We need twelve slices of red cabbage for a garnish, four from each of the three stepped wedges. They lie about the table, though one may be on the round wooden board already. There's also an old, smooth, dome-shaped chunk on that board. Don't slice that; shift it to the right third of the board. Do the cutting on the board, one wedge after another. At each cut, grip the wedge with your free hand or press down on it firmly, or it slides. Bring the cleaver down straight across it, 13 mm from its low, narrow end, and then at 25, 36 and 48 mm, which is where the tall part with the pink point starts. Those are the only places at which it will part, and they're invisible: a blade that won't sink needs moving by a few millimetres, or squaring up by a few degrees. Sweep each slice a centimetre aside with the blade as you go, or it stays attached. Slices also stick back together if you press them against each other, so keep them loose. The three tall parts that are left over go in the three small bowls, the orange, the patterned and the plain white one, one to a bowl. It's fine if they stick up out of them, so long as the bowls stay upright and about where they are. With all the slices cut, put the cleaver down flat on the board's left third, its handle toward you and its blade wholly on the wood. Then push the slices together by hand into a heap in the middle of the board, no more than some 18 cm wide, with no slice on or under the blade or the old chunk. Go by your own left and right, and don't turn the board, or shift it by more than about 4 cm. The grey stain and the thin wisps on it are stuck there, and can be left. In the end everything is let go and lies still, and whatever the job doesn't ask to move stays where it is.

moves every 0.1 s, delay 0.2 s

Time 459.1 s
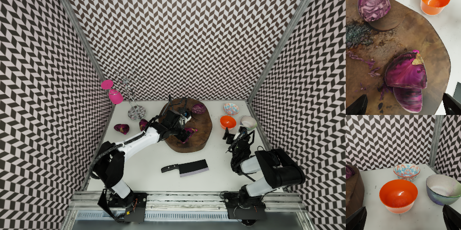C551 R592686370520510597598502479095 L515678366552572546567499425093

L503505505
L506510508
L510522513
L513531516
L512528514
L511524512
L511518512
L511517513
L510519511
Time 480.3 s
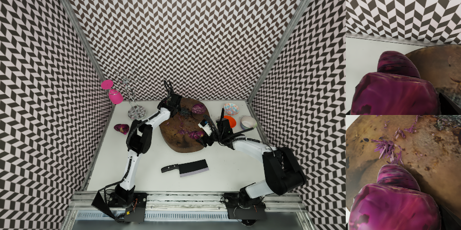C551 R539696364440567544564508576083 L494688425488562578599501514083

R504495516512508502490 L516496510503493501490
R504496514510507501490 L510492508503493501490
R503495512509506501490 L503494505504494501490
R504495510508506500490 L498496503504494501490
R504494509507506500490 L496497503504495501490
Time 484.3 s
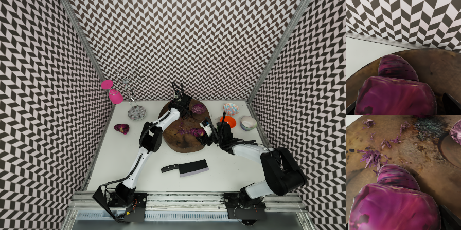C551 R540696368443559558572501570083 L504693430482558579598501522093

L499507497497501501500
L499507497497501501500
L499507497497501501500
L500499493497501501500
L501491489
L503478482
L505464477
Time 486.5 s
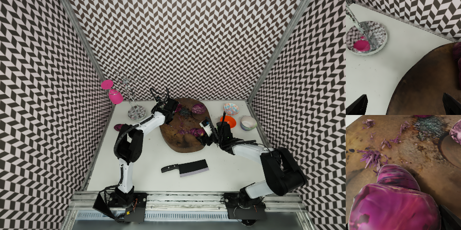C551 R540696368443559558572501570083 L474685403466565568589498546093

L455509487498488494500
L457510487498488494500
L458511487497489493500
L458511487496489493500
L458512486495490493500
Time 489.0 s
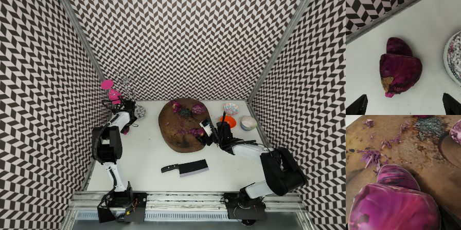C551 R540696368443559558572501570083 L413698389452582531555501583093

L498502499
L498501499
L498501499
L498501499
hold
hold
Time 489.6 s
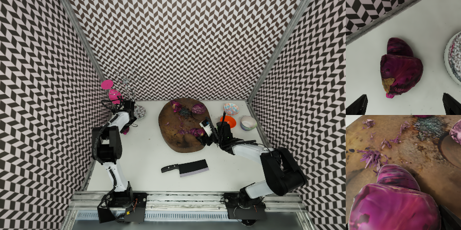C551 R540696368443559558572501570083 L413698389453583531556501583093

hold
hold
hold
hold
hold
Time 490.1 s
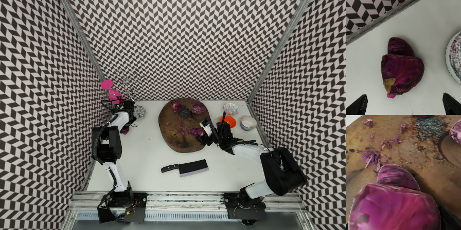C551 R540696368443559558572501570083 L413698389453583530556501583093

hold
L497506503
L494512505500501500500
L490524508
L488532510
L492530508
L494529505
L496527503
L496526503
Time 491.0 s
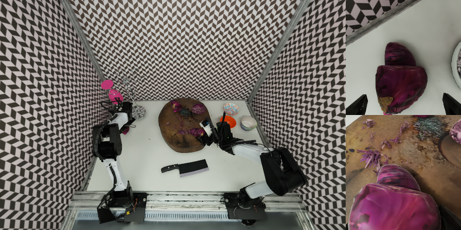C551 R540696368443559558572501570083 L409704392453583530556501583093

L496526501
L497523500
L498520499
L498519498
L498520498
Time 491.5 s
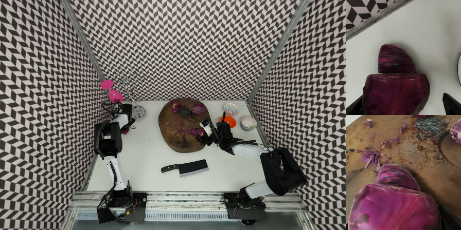C551 R540696368443559558572501570083 L407710394453583531557501582093

L498521497
L498521497
L499518497
L500515496
L501513496
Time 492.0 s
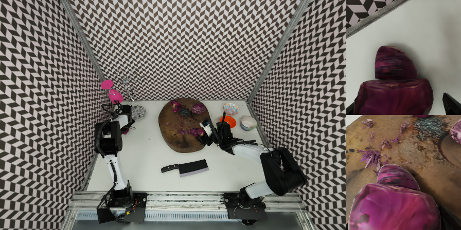C551 R540696368443559558572501570083 L406713395453583532557500582093

L502512495
L502512495
L502512495
L501510496
L501507498
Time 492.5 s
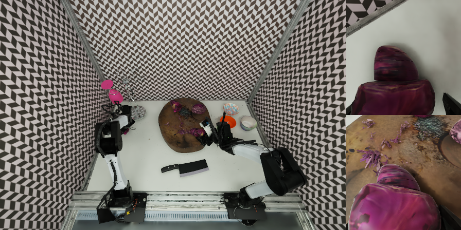C551 R540696368443559558572501570083 L405714394453583532557500582093

L501503499
hold
hold
hold
hold
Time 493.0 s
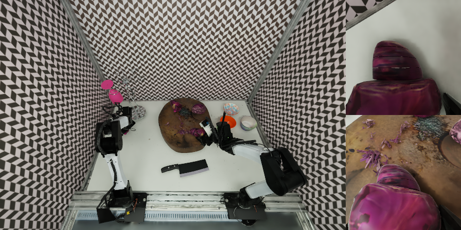C551 R540696368443559558572501570083 L406716394454583531557501582093

L500499500500501500482
L500499500500501500482
L500499500500500500490
L500499500500500500492
L500499500500500500492
L500499500500500500492
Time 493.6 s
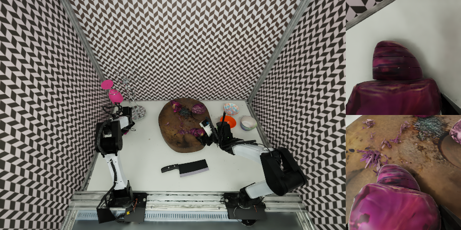C551 R540696368443559558572501570083 L406716394454583531557501582084

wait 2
L500490500
L500481500
L512466498498502500490
L524451497496504500490
L535446497498506500490
L542445502502508501490
L541451502504508501490
L539458501505508500490
L537462502506508500490
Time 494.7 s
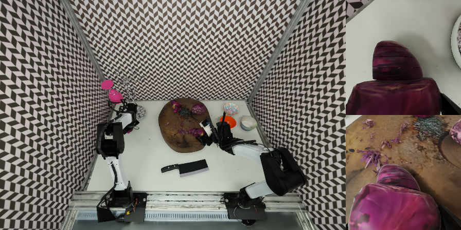C551 R540696368443559558572501570083 L417708391457586528565508576084

L538462503507509500490
L540463504508509500490
L542465503509510499490
L542467503509511499490
L541468502509511499490
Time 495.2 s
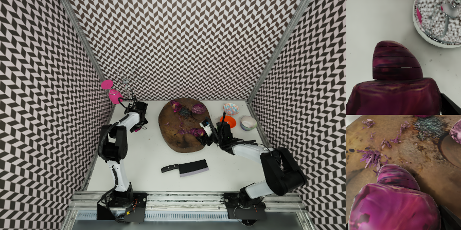C551 R540696368443559558572501570083 L434701390463586534576507565084

L541470502508512500490
L541471502508512500490
L542472502508513500490
L543472502508513499490
L543471503508514499490
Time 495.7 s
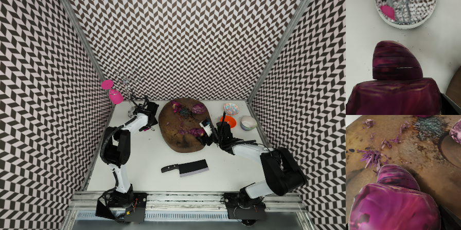C551 R540696368443559558572501570083 L452697389471585543586504551084

L544472504508514498490
L546472506508514498490
L547472508508514498490
L547473510508514497490
L542478510506513498490
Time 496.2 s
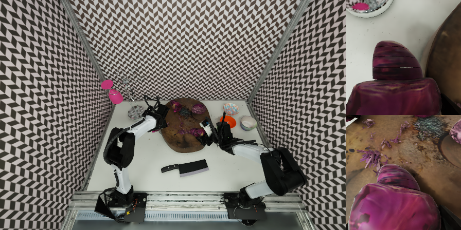C551 R540696368443559558572501570083 L469696385479586547594505532084

L536485508505511498490
L530490508504509499490
L524490508504507499490
L517492511505504498490
L512492512505502497490
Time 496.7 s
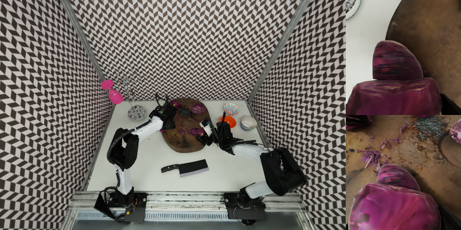C551 R540696368443559558572501570083 L483695384488586550599504517083

L509494513506501497490
L509496512506500498490
L508498511506500498490
L507500509505500498490
L506502508504500499490
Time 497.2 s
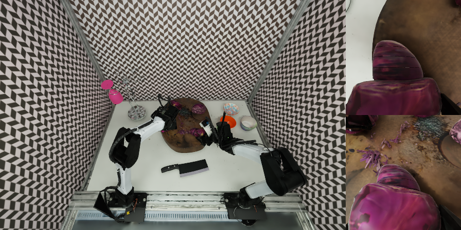C551 R540696368443559558572501570083 L486696385490586551599503514083

L505501507504500499490
L504500506503500499490
L504500504
L503500504
L503500503
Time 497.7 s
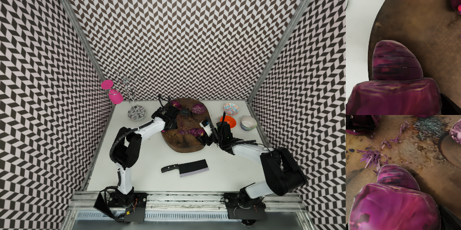C551 R540696368443559558572501570083 L486697386492585553599501514083

L503500503
L503500503
L502500503
L502500502
hold
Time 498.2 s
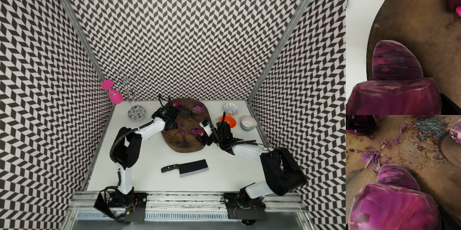C551 R540696368443559558572501570083 L487697387492584554599501514083

hold
hold
hold
L500499500500500500514
L500499500500500500512
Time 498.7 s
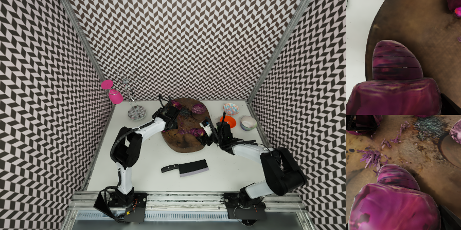C551 R540696368443559558572501570083 L487697387492584554599501514083

L500499500500500500509
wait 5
L500491496
L501482493
L501468488
L502454484
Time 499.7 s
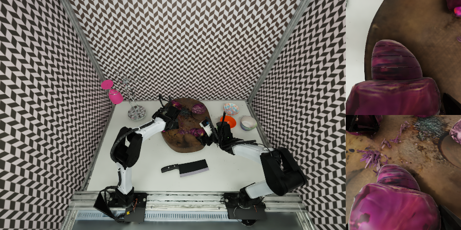C551 R540696368443559558572501570083 L487697387492584554599501513093

L501451479503507499500
L499452475505514499500
L498464474505520499500
L499479472503524500500
L503490475502527500500
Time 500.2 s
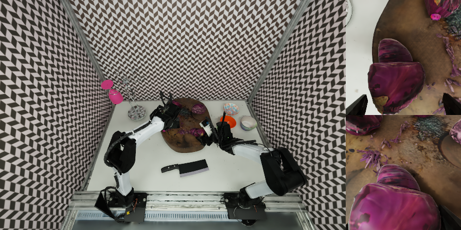C551 R540696368443559558572501570083 L489685381496583556600501505093

L506493477503529499500
L507492475504529497500
L507490473505530496500
L506490470506529495500
L506493466507529494500
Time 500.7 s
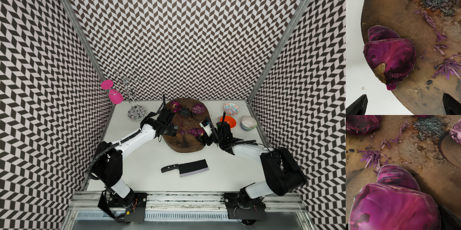C551 R540696368443559558572501570083 L488684370512583554596503473093

L506497461507528494500
L506500459507528493500
L506498469506522493500
L508500468506522493500
L508502466506523493500
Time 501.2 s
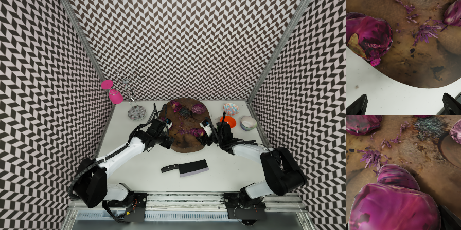C551 R540696368443559558572501570083 L487685355532581550583502444093

L507502470505519494500
L509504469505521493500
L511505468505524492500
L511512462505527492500
L513512461505529491500
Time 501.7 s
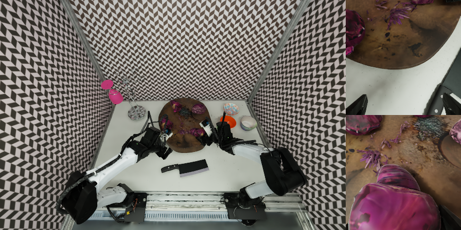C551 R540696368443559558572501570083 L487689343546577543568501427093

L512504474505522492500
L512502477505521492500
L511500479505519492500
L509503477504519492500
L507501482503515493500
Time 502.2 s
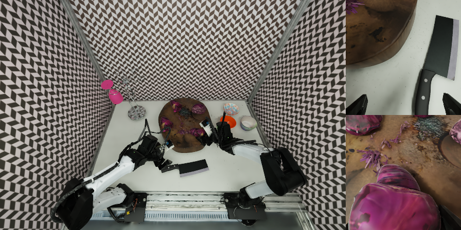C551 R540696368443559558572501570083 L489695332559575530546499411093

L507500484502513493500
L507499486502512493500
L506500485502511494500
L505500486502510494500
L505500487502509494500
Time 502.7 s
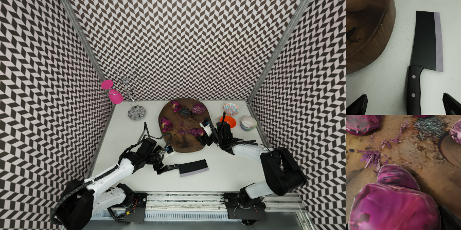C551 R540696368443559558572501570083 L491698326565573521532499405093

L505499487501509494500
L505499487501509494500
L505498489501507494500
L504498491501505495500
L503497493501504495500
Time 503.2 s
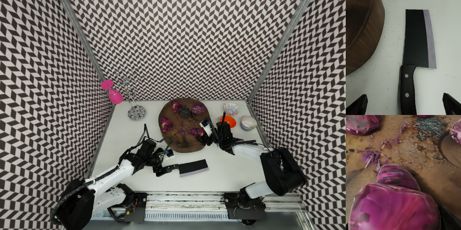C551 R540696368443559558572501570083 L491700323568571516524499403093

L503495495501503495500
L503495494501503495500
L503496495500503495500
L503496496500502496500
L502498498
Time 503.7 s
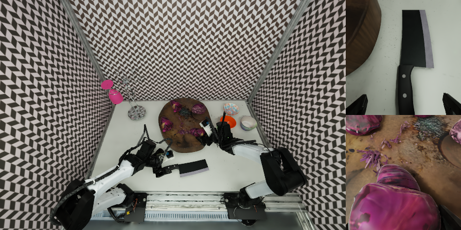C551 R540696368443559558572501570083 L491700322570570515521500402093

hold
hold
hold
hold
L499500500500500501460
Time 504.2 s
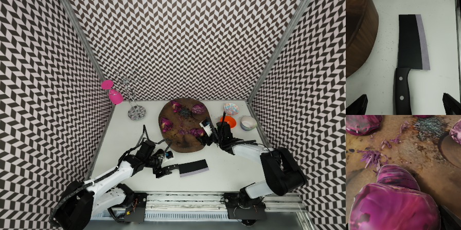C551 R540696368443559558572501570083 L492699321572568514520499402093

L499500500500500501460
L499500500500500501477
hold
hold
hold
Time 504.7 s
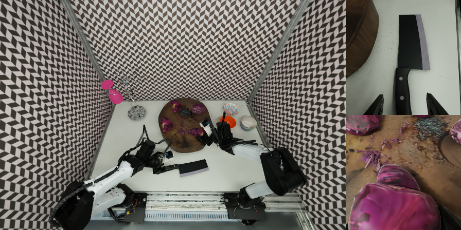C551 R540696368443559558572501570083 L492699321572568514520499402053

hold
hold
L502504505500501500500
L505509509501502500500
L511519510
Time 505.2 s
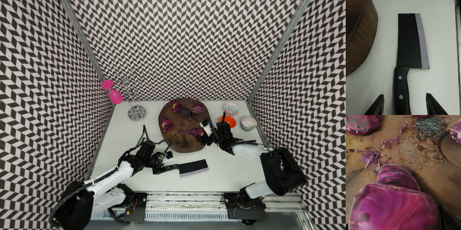C551 R540696368443559558572501570083 L492699320572568513519499402052

L517523509502502498500
L516518506503501497500
L515517505503500497500
L514513507503499497500
L513514507502498498500
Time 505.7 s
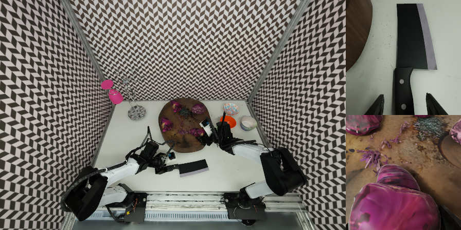C551 R540696368443559558572501570083 L495708322571570510517497401052

L510514505
L508510504
L507509504
L506509503
L505511501
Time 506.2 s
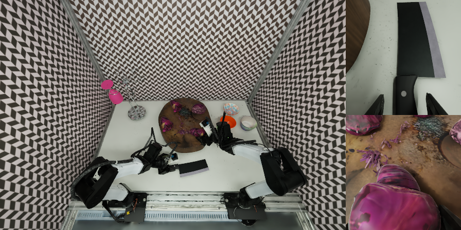C551 R540696368443559558572501570083 L498712324572569511517499401052

L505512500
L505511501
L504508501
L502505500
L501504500
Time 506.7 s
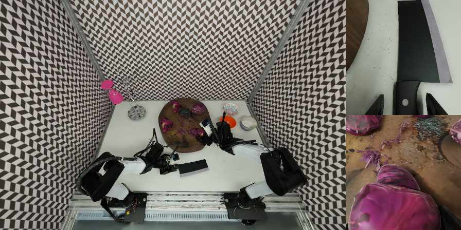C551 R540696368443559558572501570083 L500715324572568512517499401052

L500504499
L500505498
L499505498
L500505498
R500500500500500500504 L500503499
